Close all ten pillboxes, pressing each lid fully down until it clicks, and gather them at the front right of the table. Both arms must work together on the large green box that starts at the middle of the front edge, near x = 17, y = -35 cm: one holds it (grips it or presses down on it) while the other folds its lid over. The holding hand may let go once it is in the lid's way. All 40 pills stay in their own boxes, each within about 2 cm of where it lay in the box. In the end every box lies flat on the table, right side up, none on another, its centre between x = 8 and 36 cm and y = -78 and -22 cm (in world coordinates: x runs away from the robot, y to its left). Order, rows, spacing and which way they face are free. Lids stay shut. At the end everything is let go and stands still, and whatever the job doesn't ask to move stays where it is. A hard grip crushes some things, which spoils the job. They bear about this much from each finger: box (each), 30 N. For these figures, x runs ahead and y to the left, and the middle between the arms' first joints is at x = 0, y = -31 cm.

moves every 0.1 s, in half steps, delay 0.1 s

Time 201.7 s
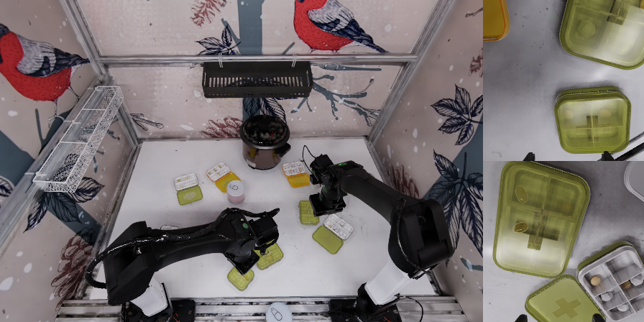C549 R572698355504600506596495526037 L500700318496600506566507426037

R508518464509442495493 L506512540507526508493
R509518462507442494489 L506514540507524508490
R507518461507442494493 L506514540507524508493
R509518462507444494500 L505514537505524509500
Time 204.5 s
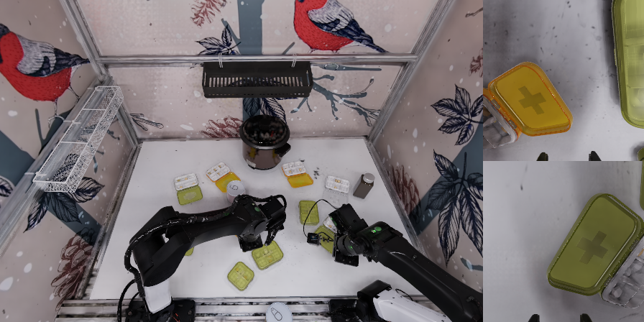C549 R581703327503597526522474594025 L505704338490597521525523406024

R498506499
hold
hold
hold
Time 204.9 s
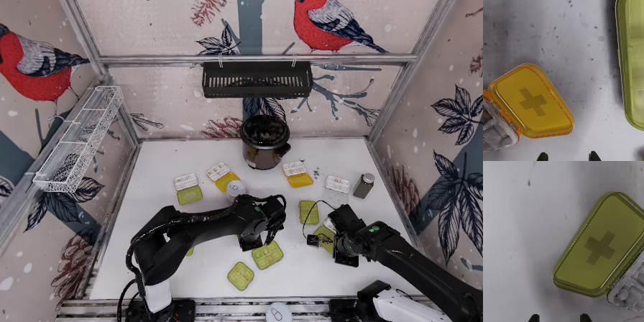C549 R581703327504597524521475595025 L505704339490597522525524406024

hold
hold
hold
hold
hold
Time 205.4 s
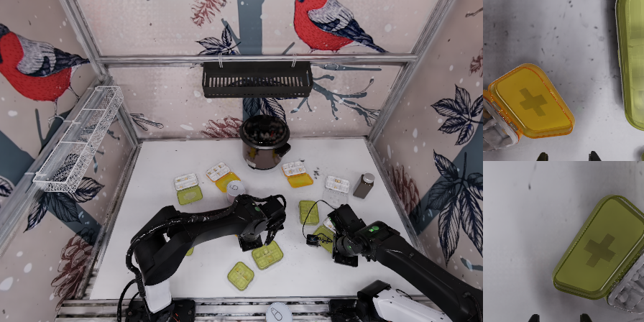C549 R580703327503597525521475595025 L505704339490597522525524406024

hold
R501518503 L499518502
R500534504 L498534504
R500542504501502498500 L496544505
R498534510 L490546502500500500500
R496522514505502503500 L489538499
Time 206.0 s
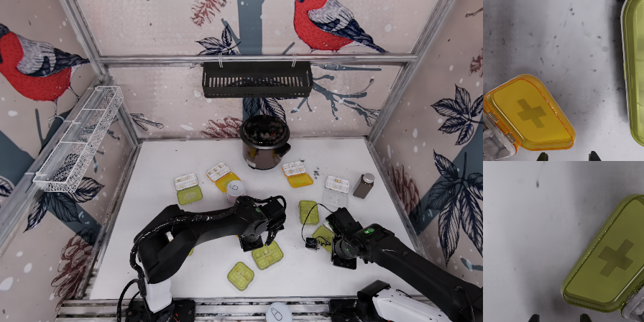C549 R581710326504598522520478595025 L505709340490597522525524406024

R497514516508502502500 L494530499
R499514513506502501500 L496526500
R500516509 L492528498
R501516507 L488530497
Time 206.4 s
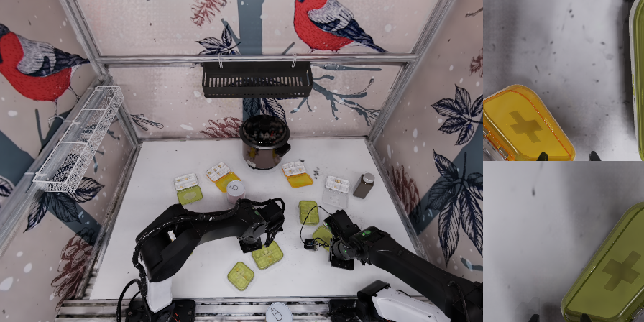C549 R580713327503597524521476595025 L506712341492597523525524406024

R501516507 L489530495
R503512508 L489526495
R503506508 L489520495
R501500507 L489516495
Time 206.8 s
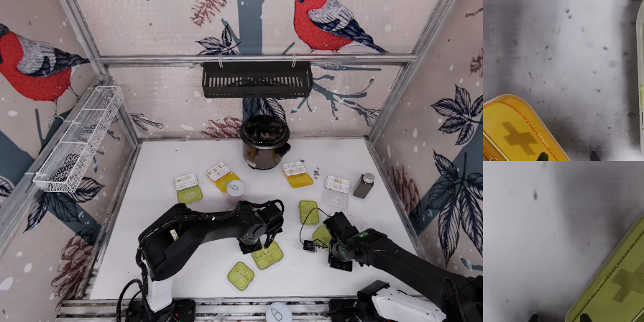C549 R580715327503597524521476595025 L506714341492597523525524406024

R501498507 L489512495
R503500504 L488512492
R503500504 L486512491
L486512491
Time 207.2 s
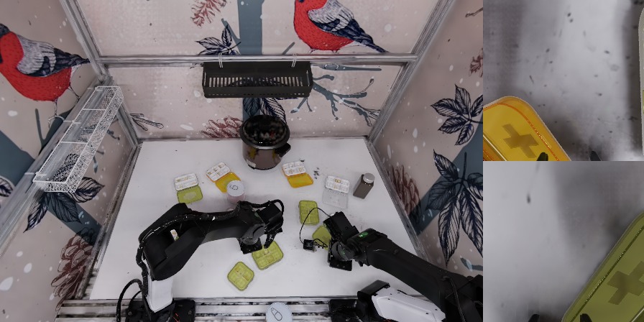C549 R580715328503597525521475595025 L506715341492597523525525406024

L490510493
L494506495
L492506494
L494506495
L494506495
L494506495
L494506495
L494506495
L494506495
L494506495
L494506495
R500502500 L488510492
R501504498 L485516491
R501504498500500500481 L485516491497500501482
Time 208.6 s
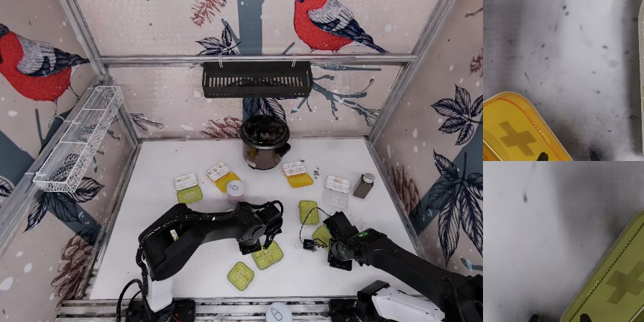C549 R580715328503597525521475594025 L505715341493597524525525406024

R503504499500500500481 L485514491496500503482
R500502500499500502491 L486512493497498505492
L487510494497498505500
L487510494497498505500
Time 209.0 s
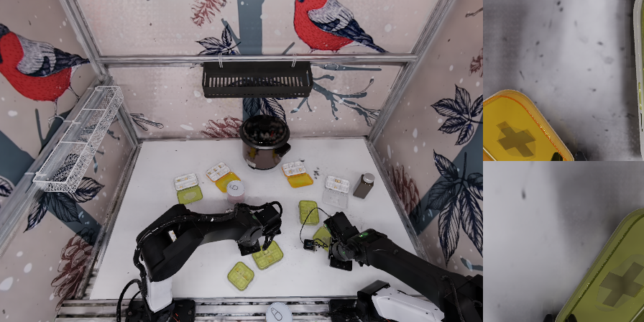C549 R581716328504597525522475594007 L505715340493597524525524406007

L487510494497498505500
R501486487496504505500 L495488491493498501500
R504472473491508509500 L502468490488498497500
R502466472484518519500 L529460494481498484500
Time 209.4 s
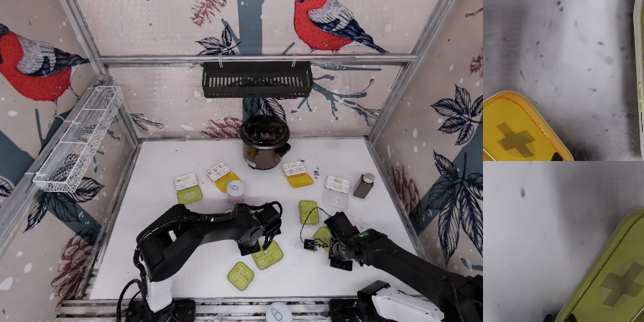C549 R581715327503597523523476594007 L504715340493597523525524406007

R497462479479524526500 L555454499474500475500
R493462490477530531500 L579450506470502464500
R489464495475530535500 L584454504468504461500
R488464497476530537500 L578456499465504462500
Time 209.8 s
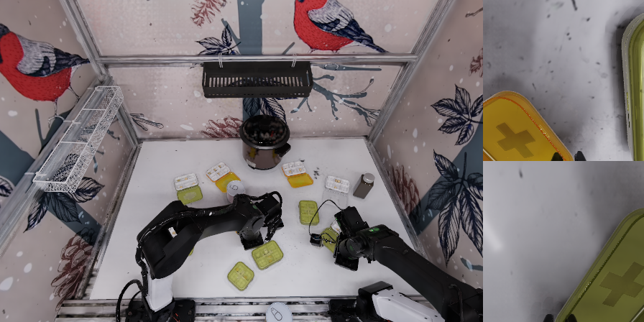C549 R583711325495599515540489591007 L511711342504599511529510405007

R487464500477530540500 L573454494465504462500
R486466502479530541500 L575452495464506459500
R484466506481528542500 L575452495465506457500
R483466508482528543500 L573452494465508457500
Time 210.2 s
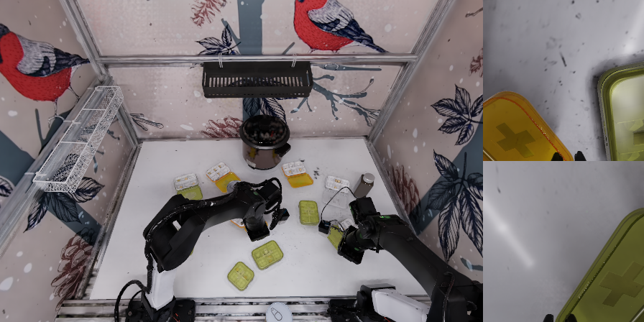C549 R584707328480598508557505582007 L518708343519598495530490405007

R484464510486528544500 L570450491463508456500
R485464513488528545500 L569448488463508456500
R487464514490528546500 L570446487464508454500
R486464516491528547500 L569444486464510454500
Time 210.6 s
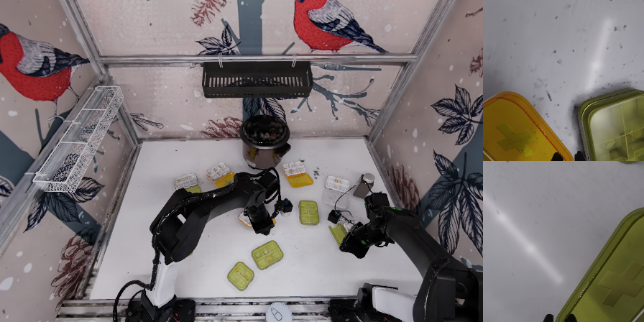C549 R585704330464593507569522570007 L525705344534592480526470408007

R487462518494528546500 L568444483464510454500
R488462521498530547500 L566444482464510454500
R489462524499530548500 L563444479462510454500
R491462524501530549500 L560442475462512454500
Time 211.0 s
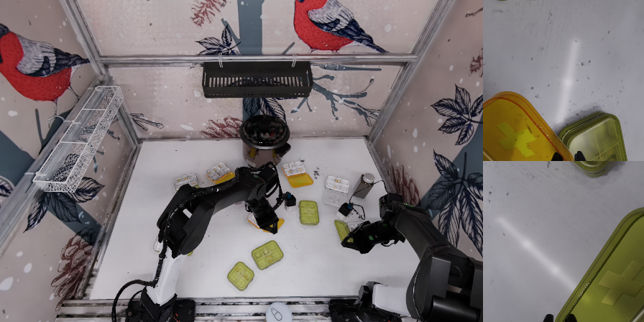C549 R587702333449585512574537556007 L532702344547581465518452414007

R493462525502530547500 L559442472463512452500
R494460526505532546500 L556444469464512454500
R497460525507532547500 L553444467466512455500
R499460526508534548500 L551446466467512458500
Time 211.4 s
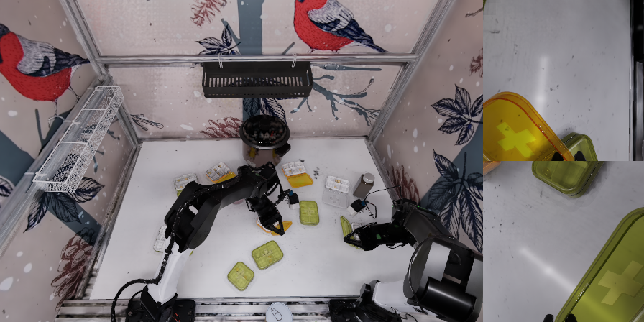C549 R589700336437574523575550543007 L538700341557566451506437422007

R502462525510534549500 L548448463468512461500
R502464523513534548500 L548450458467512462500
R504468520514536546500 L545452455469512463500
R505472518516536545500 L546452449469514463500
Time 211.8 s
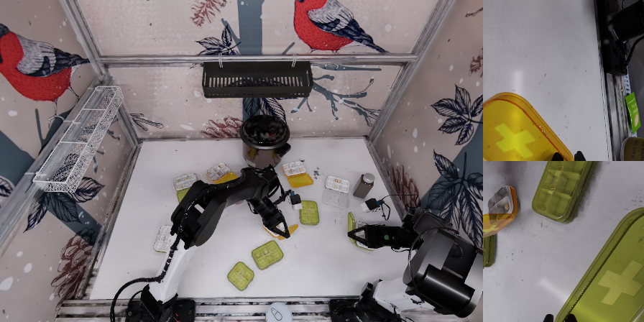C549 R592697339430561539572562532007 L542699337563551441495427432006

R509470519519536544500 L548454439470516466500
R513472519519536544500 L550456431469518468500
R518472519522538543500 L549456424471518469506
R519472516523538541500 L549458415470520470500
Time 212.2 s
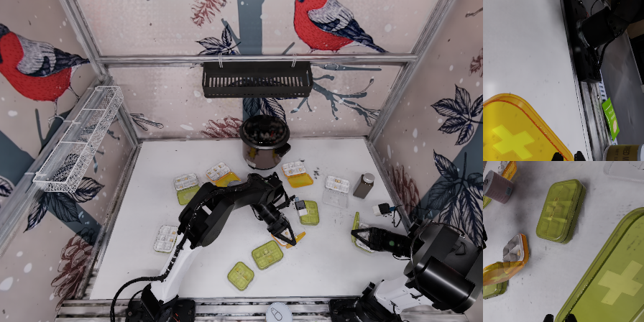C549 R595696341430545556566571524007 L547698328563537431483421442006

R520472514523538540500 L549458408471520473500
R514472513520526529500 L538460434475514477500
R515474511520524527500 L538462438480512482500
R517476510521524525500 L535466444482512483500
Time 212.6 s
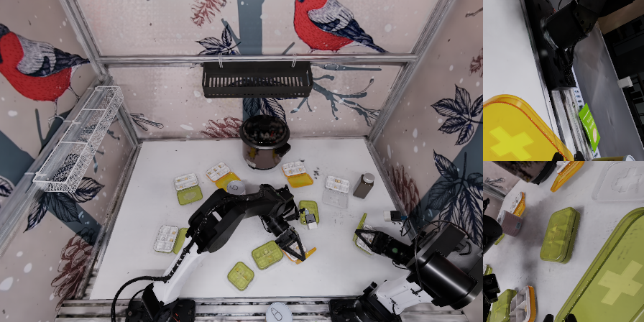C549 R598695341435533569560577521007 L552698316557527423473417451006

R516480508519524526500 L534468445483510483500
R514480507518522524500 L533472445484510486500
R514480507518518519500 L529470452486510487500
R514482504516516518500 L526470459487508490500
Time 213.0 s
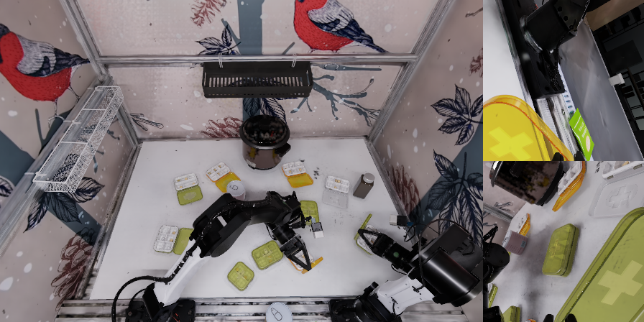C549 R600695341441523577557580519007 L555698309554523419467417455006

R511482505512514517500 L522470466487506490500
R505482503511510514500 L521470474489504490500
R499486502510508511500 L512476479488504492500
R498490499509506509500 L506478483490502493500
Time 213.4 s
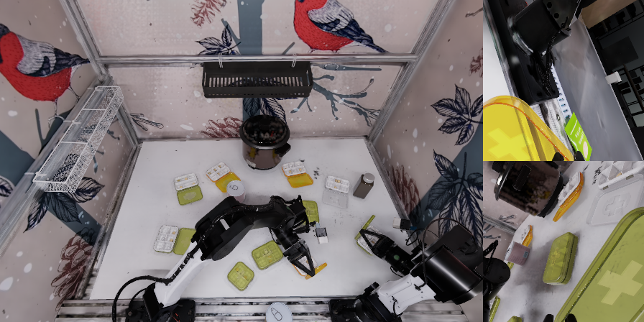C549 R602696341444519581555581519007 L557698307553521418466417456006

R495496497507504510500 L501484483490502493500
R495498496507504510500 L500488482490502493500
R493496497507502508500 L501488483493502497500
R495492497506502507500 L502486486495502497500
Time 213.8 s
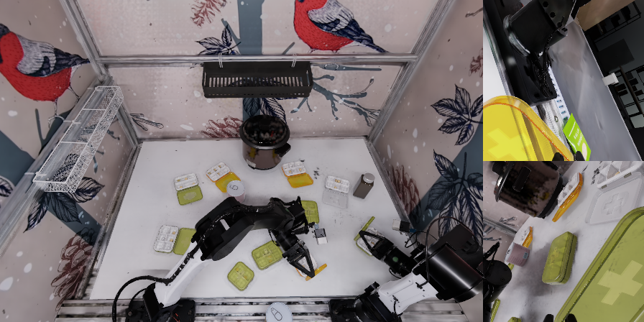C549 R601697341445517582554582519007 L556699306554518417463417458006

R494490499504502506500 L504484486
R495490497504502506500 L503484488
R496490498501502507500 L503482488
R496490498501502507500 L503482488
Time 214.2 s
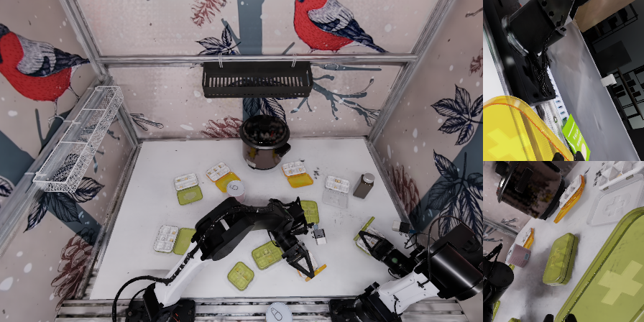C549 R601697340445516582554581520007 L556699306554517417463417459006

R496492500501502507500 L503484488
R497492501502500505500 L502484490
R497492501 L503482495
R501492503 L503484499
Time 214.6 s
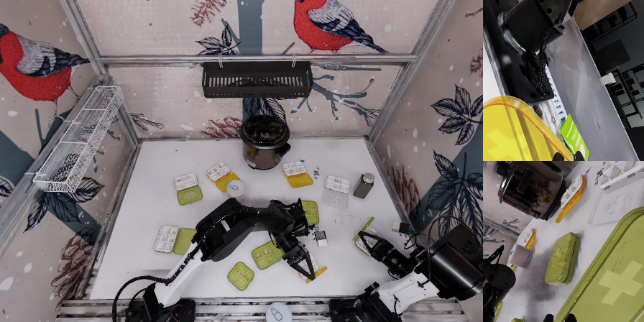C549 R600697340445515582552583520007 L556699304552517417463416460006

R503494504 L501484503
R503496504 L503484504
R503498504 L503484504
R504500502 L503486504
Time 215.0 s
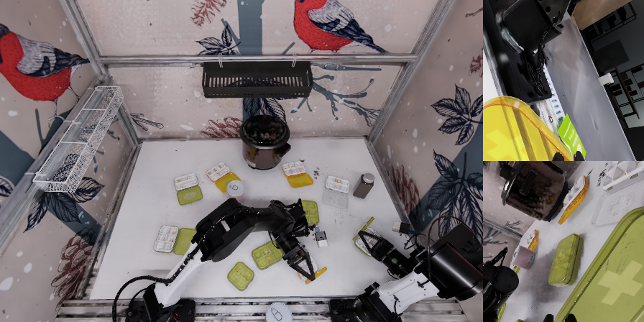C549 R600696340445514582552583520007 L556699304552517416465415461006

L503488504
L505490504
L503494504
L503496504
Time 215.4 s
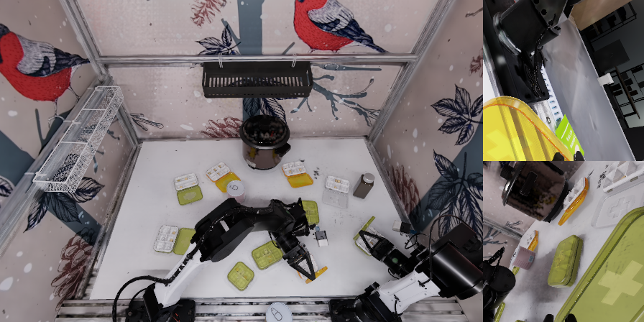C549 R601696340445514582552583521007 L556697304552517417464415460006

L503496504
L503496504
L504498502
hold
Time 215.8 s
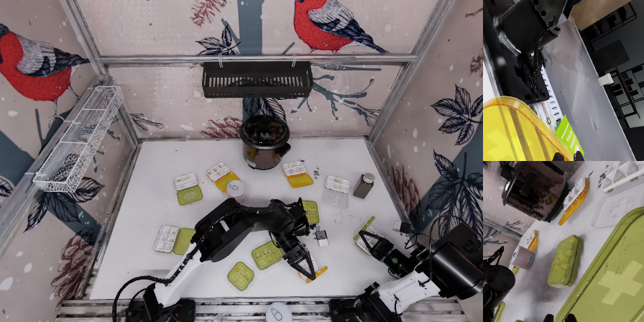C549 R601696340445514582552583521007 L556697304553517417464416460006

hold
hold
hold
hold
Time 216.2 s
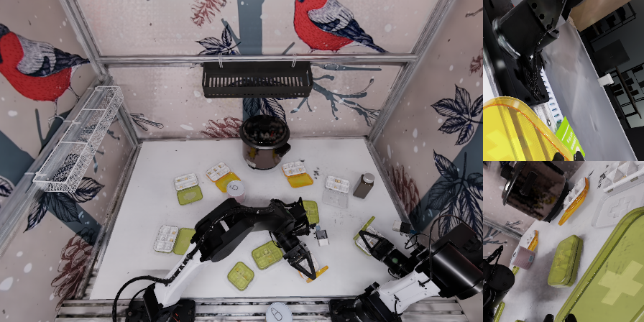C549 R601696340445514582552583521007 L557697304553516417462416460005

hold
hold
R500500500499500502525 L498502499499500502527
R500500500499500502525 L498502499499500502527
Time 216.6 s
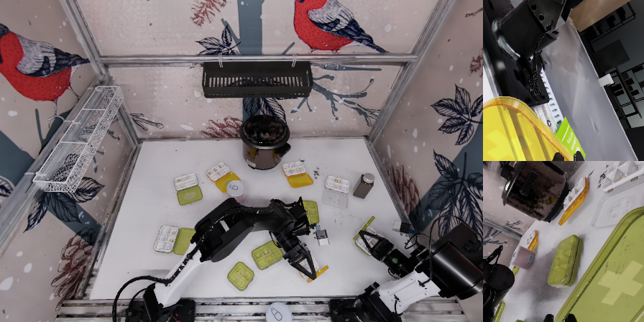C549 R601696340445514582552583521015 L557697304553516417462417460016

R500500500500500500516 L498502499499500502515
hold
hold
hold
